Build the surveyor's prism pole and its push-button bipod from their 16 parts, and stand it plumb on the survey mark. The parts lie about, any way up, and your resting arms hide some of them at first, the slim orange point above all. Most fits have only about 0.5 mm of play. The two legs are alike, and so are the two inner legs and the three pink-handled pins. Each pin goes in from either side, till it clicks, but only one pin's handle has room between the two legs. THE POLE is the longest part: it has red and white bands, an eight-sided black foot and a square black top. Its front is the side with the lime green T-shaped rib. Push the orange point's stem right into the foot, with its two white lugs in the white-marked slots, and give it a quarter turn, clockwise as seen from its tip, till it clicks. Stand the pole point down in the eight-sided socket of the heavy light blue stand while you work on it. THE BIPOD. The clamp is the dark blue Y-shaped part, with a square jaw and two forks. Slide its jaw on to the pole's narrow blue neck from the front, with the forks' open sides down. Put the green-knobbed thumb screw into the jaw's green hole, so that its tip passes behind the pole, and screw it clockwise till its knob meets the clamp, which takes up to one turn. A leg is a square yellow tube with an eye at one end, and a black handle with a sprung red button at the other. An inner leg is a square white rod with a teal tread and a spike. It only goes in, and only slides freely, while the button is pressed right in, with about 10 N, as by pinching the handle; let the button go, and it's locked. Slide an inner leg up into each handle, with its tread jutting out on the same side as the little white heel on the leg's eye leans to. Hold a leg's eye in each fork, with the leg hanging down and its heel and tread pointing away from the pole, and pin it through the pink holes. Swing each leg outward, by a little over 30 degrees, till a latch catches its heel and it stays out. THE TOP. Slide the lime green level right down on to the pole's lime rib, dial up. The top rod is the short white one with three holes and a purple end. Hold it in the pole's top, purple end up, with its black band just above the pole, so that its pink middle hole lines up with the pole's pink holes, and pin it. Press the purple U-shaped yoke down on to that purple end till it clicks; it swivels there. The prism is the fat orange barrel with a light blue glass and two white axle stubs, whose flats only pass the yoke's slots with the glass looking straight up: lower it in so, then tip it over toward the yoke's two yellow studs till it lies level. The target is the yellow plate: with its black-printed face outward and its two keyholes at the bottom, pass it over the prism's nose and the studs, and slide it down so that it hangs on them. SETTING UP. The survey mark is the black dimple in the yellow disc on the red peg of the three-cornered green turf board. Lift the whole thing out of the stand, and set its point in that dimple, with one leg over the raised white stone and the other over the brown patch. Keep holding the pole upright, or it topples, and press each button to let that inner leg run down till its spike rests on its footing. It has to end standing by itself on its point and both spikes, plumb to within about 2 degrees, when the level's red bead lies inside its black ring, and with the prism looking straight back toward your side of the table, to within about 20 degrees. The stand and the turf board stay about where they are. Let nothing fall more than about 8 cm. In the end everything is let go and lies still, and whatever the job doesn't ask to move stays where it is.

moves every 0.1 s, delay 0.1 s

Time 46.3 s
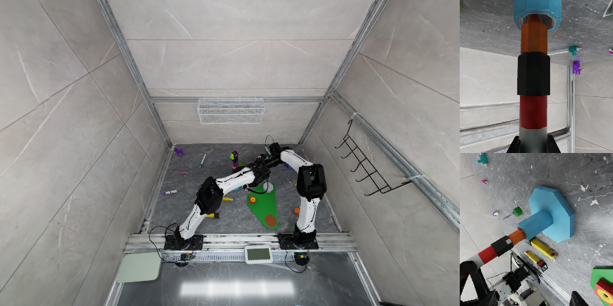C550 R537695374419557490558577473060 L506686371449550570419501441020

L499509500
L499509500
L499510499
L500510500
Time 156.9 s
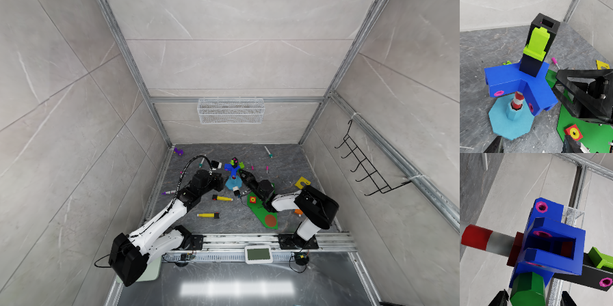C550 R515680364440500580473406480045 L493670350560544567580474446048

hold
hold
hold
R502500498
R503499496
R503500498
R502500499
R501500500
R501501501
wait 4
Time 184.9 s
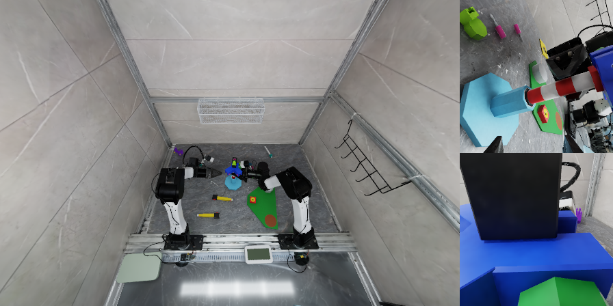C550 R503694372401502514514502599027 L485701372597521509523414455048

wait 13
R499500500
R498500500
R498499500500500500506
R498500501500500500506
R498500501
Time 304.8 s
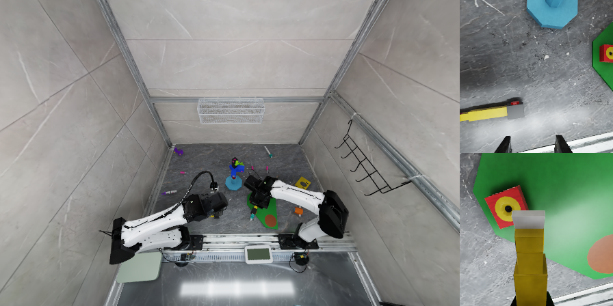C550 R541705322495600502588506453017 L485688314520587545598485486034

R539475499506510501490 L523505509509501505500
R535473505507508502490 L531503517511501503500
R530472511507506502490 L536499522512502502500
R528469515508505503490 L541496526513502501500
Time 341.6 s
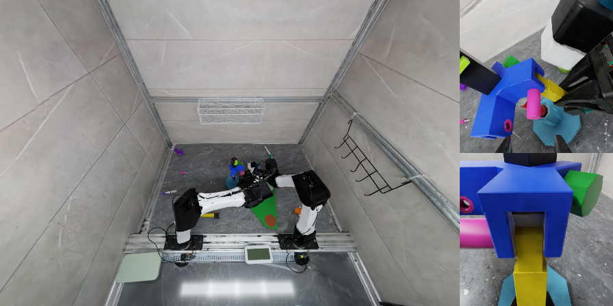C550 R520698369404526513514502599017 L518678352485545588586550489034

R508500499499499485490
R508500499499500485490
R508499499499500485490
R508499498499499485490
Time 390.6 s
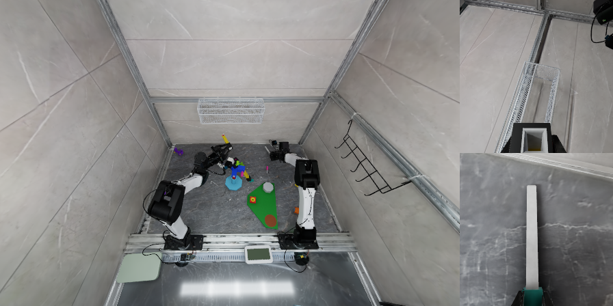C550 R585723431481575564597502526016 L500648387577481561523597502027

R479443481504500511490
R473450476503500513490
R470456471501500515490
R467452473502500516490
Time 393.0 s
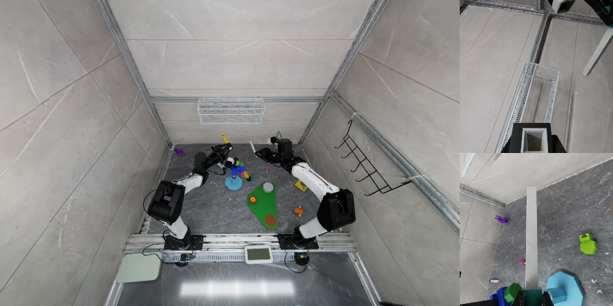C550 R538664385433547557564576513016 L500648387577481561523597502027

R474462462492496515490
R474459462493495515490
R475459462494495515490
R473463460494495516490
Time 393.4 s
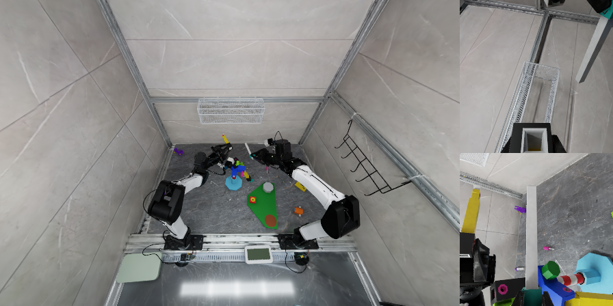C550 R530658376426543552554584508016 L500648387577481561523597502027

R473466458494495517490
R474471459495495516490
R477475464496495516490
R481477470499495514490
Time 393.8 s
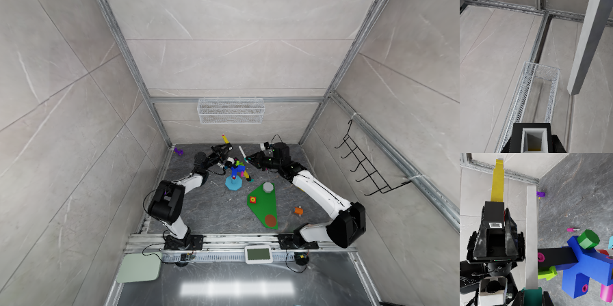C550 R522653365419537545543590502016 L500648387577481561523597502027

R485478475500496513490
R488477478502496512490
R490476481503497511490
R492477484504497509490
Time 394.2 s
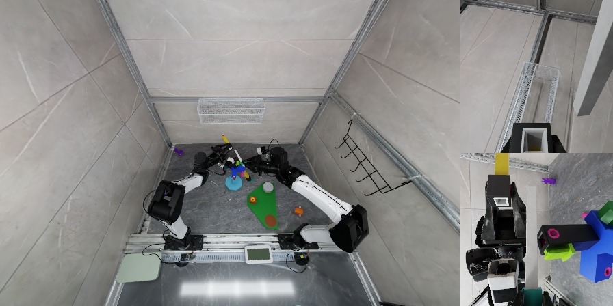C550 R516652359414531541533594497016 L500648387577481561523597502027

R493478485504497508490
R495479486504497507490
R496480486504497507490
R496480485504497507490
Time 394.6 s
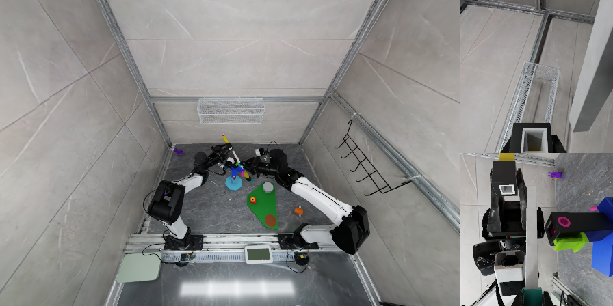C550 R514651356413528539529596496016 L500648387577481561523597502027

R496480486504497507490
R497481488505498506490
R499481491505498505490
R501482492506498504490
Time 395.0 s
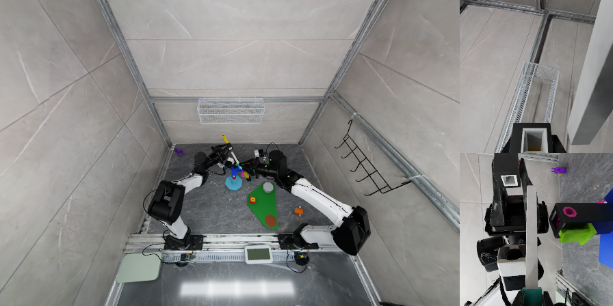C550 R513651354411526538527596495016 L500648387577481561523597502027

R501482493506499503490
R501482493506499503490
R501483493506499503490
R502484494505499503490
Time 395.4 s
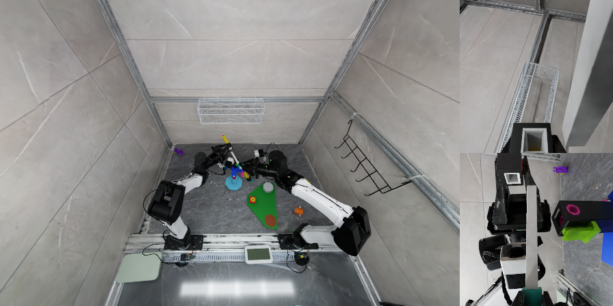C550 R512650354411525538526597496016 L500648387577481561523597502027

R501490497504499502490
R500498499
R499502500
R499503500
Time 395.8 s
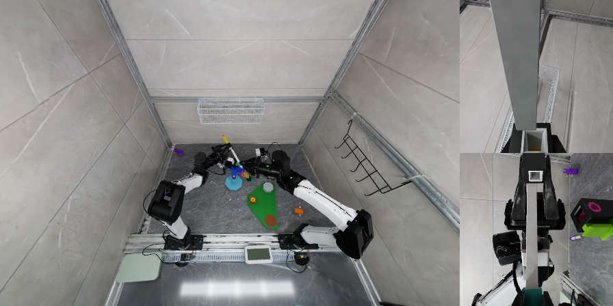C550 R513646353410521539523597501016 L500648387577481561523597502027

R499502500
R499502500
R500502500
R500502500
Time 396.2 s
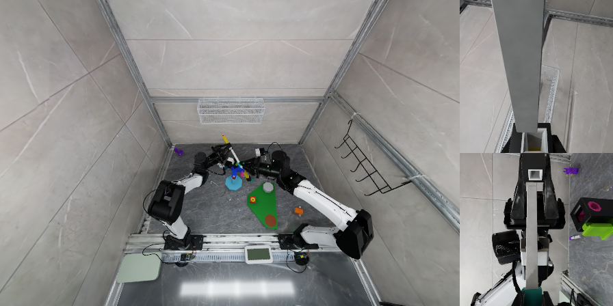C550 R513646353410521539523597501016 L500648387577481561523597502027

R500502501
R500502501
R500502501
R500502501
R500502501
R500502501
R500502501
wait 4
R499501503
R498502506
R497501506
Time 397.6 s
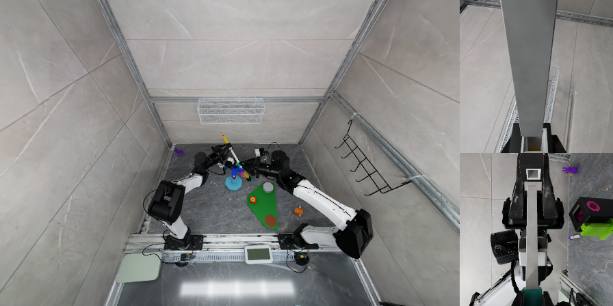C550 R512647353410522538524597500016 L500648387577481561523597502027

R496498507
R496493507501500502490
R497491506
R498487506502500503490
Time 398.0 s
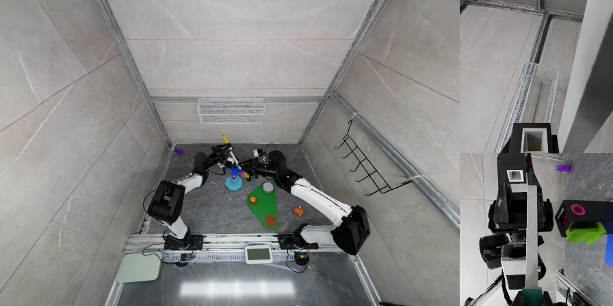C550 R511651354411525537526597498016 L500648387577481561523597502027

R498483506503500503490
R499482505503500503490
R499482505504501503490
R500483504503501503490
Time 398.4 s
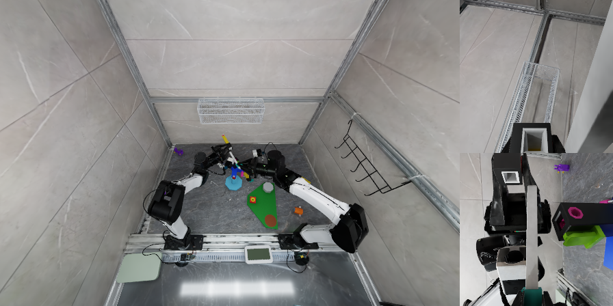C550 R511651355410525537526597497016 L500648387577481561523597502027

R500484504503501503490
R500484504503501503490
R500484504503501503490
R501485503503501503490
R501490503502501502490
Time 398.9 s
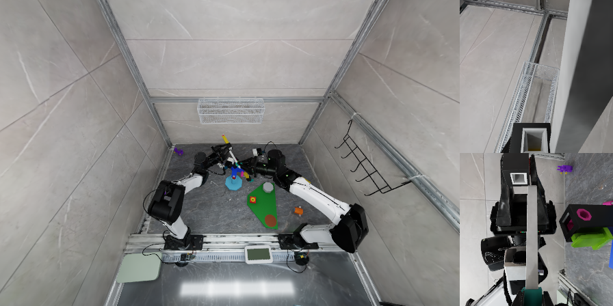C550 R510648356410523537524597499016 L500648387577481561523597502027

R501495502
R501498501
hold
hold
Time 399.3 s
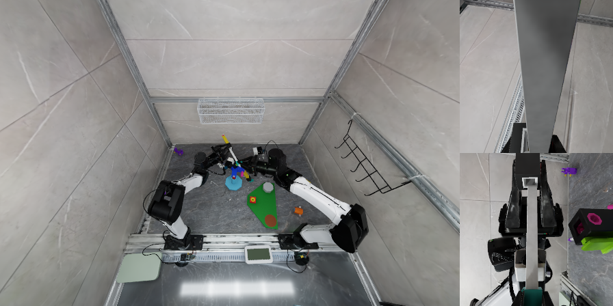C550 R511647356410522538524597500016 L500648387577481561523597502027

hold
R501499501
R502500501
R502499502501499500490
R502499501
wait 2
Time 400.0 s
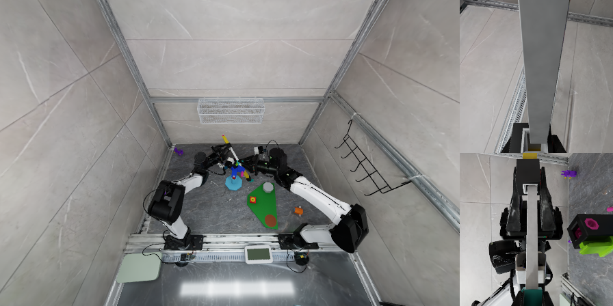C550 R512647357410522539523597500016 L500648387577481561523597502027

R499500498
R499500498
hold
hold
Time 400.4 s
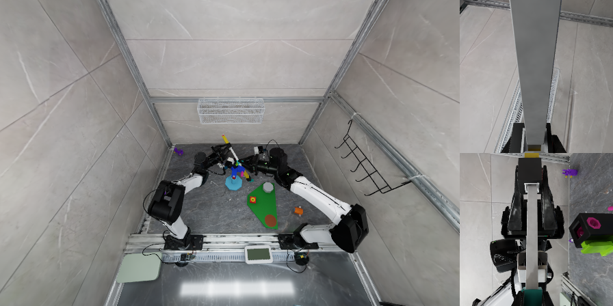C550 R512646357410521538523597500016 L500648387577481561523597502027

hold
hold
hold
hold
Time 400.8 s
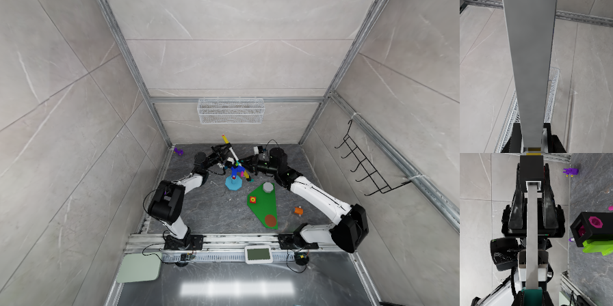C550 R512646357410521537523597501016 L500648387577481561523597502027

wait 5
R500501501
R500501502
R499501502
R499501502
R498501502
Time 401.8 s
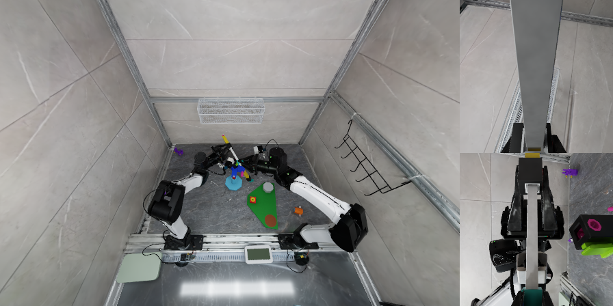C550 R511647357410521538523597501016 L500648387577481561523597502027

R498501503
R498500503
R498501503
R498501503
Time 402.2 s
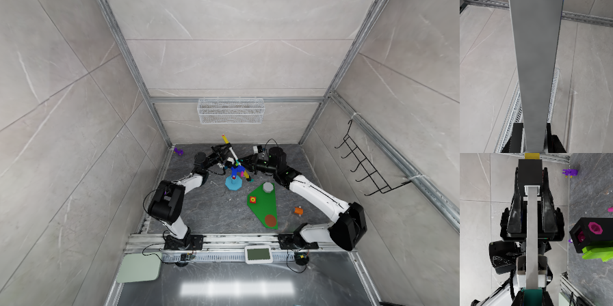C550 R511647358410522537524597501016 L500648387577481561523597502027

R499501502
R499501502500500501490
hold
hold
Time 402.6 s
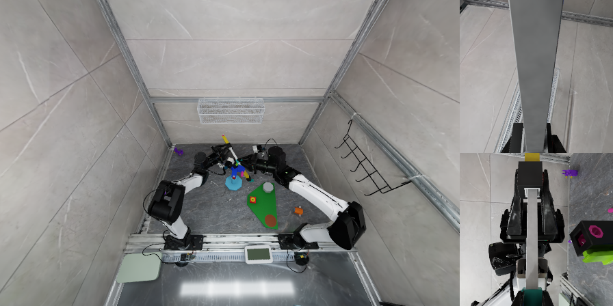C550 R511647359410522537523597501016 L500648387577481561523597502027

hold
hold
R499501501
R499501502
R498501504
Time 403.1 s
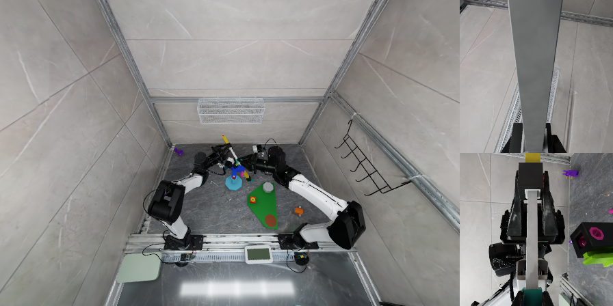C550 R510647359410521538523597501016 L500648387577481561523597502027

R498501506
R498500506
R497500506
R497500507
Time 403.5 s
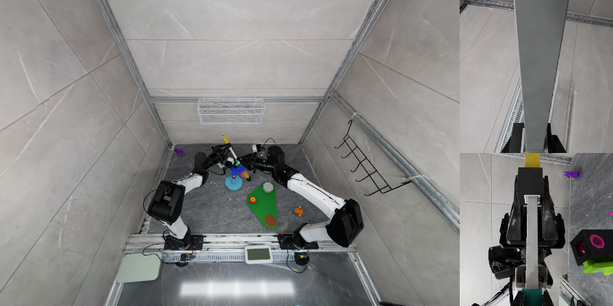C550 R510647361410520537523597502016 L500648387577481561523597502027

R497500507
R497500507
R497500507
R497500506
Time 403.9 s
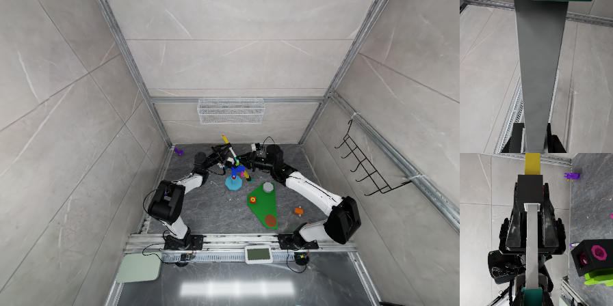C550 R509648363410520538523597501016 L500648387577481561523597502027

R496500507
R496500507
R496500507
R496500507
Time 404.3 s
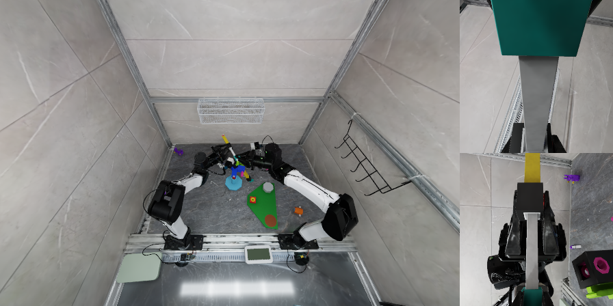C550 R508648366410520538523597501016 L500648387577481561523597502027

R496500507
R497500506
R497500506
R496500507
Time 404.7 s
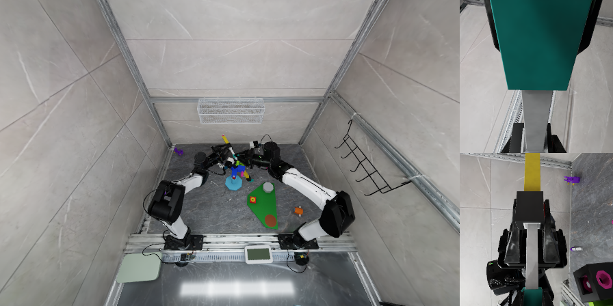C550 R507648368410520538523597501016 L500648387577481561523597502027

R496500507
R496500507
R496500506
R496500506
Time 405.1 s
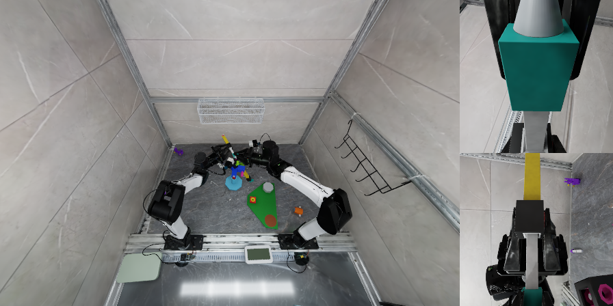C550 R506648370410520538522597501016 L500648387577481561523597502027

R496500506
R496501507
R496500506
R496500506
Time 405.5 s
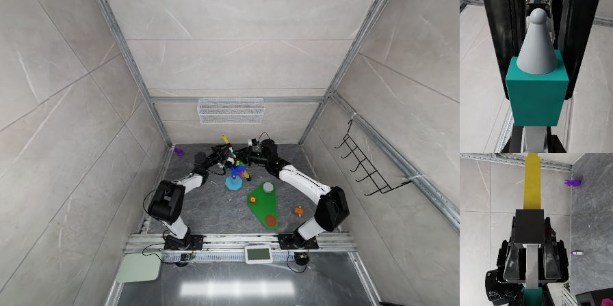C550 R505648373410520538522597501016 L500648387577481561523597502027

R496501506
R496501506
R496501506
R495501507
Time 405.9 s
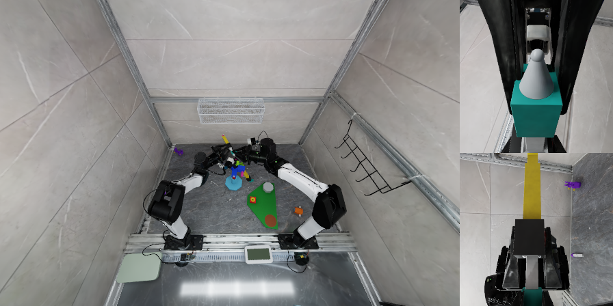C550 R504648375410520538522597501016 L500648387577481561523597502027

R496501506
R495501506
R495501506
R496501506
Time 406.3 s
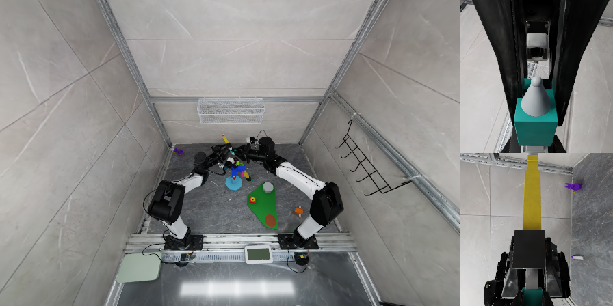C550 R503649377410520538522597501016 L500648387577481561523597501027

R496501506
R495501506
R496501505
R497501503
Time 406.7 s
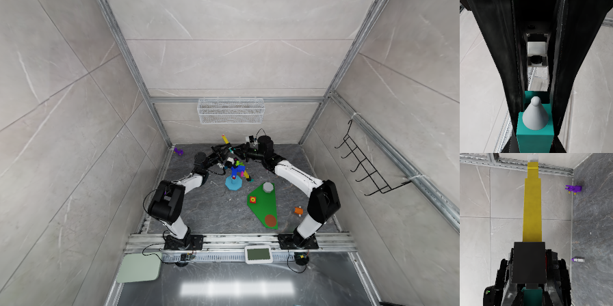C550 R502649380410520538522598501016 L500648387577481561523597502027

R497501502
R497501501
R497501501
R498501500
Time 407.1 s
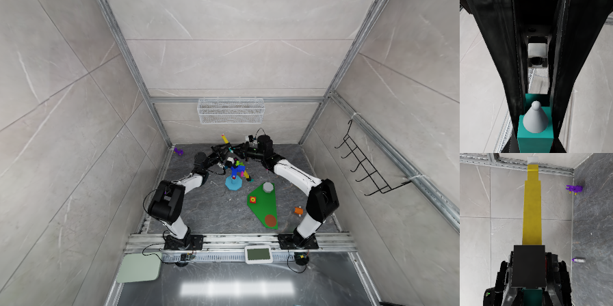C550 R502649380409520538522598501016 L500648387576481562523597502027

R498501500
R498501500
R498501500
R498501500
hold
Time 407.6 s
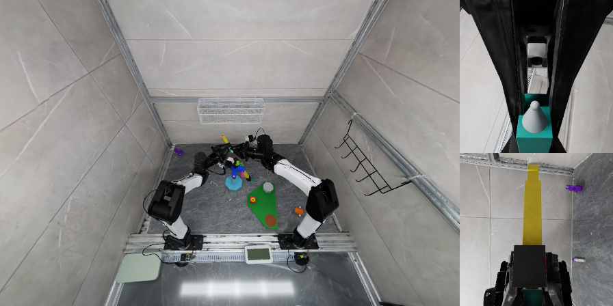C550 R502649381409520537522598501016 L500648387576481562523597502027

hold
hold
hold
R501502501
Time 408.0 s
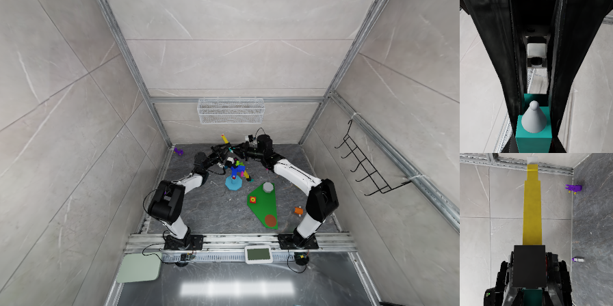C550 R501649381409521537522597501016 L500648387576481562523597502027

R501502501
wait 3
R500501502
R499501502
R499501503
R498501504
R498501503
R499501503 L502500498
R500502502 L502500498
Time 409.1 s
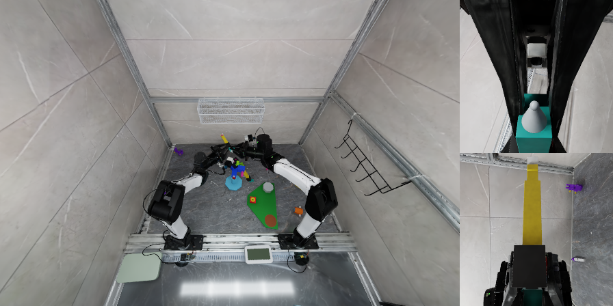C550 R501649381409521537522597501016 L499648388575481563523597502027

R500501502 L502500498
R499501502 L502500498
R499501502 L502500498
R500502502 L502500498
R500501502 L502500498
R500502502 L502500498
R501501500 L502500498
R501501498 L502500498
R502501497 L502500498
R503501496 L502500498
R503501497 L502500498
R503501497 L502500498
R503501497 L502500498
R503501497 L502500498
R503501497 L502500498
R503501497 L502500498
R503501497 L502500498
R502500498 L501499499
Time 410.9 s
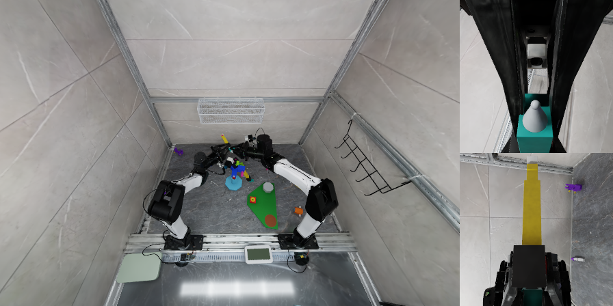C550 R501649381409521537523597501016 L499648387576481562523597502027

hold
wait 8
R501500499
R501501498
R501501497
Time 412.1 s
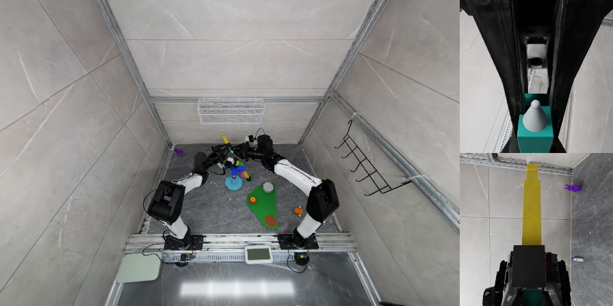C550 R502649380410521538523597501016 L500648387577481561523597501027

R501500496 L498499501
R501500497 L497499502
R500500497 L497499502
R500500497 L497499502
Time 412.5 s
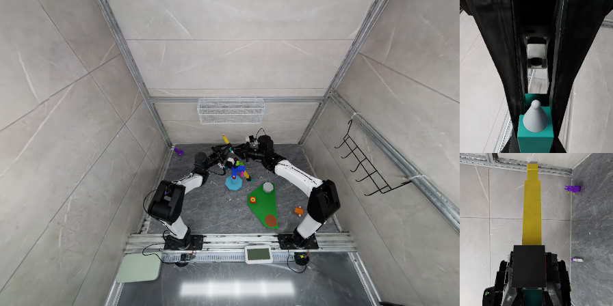C550 R502649380410521538523597501016 L501648387577481561523597501027

R500500498 L497499502
R499500498 L497500502
R499500498 L497499502
R499500498 L497499502
R500500498 L497499502
R500500498 L497499502
R500500498 L497499502
L497499502
L497499502
L497500502
L498500502
L498500501
L498499501
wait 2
R501501498
R501500497
R502500496
R501500496
R501501496
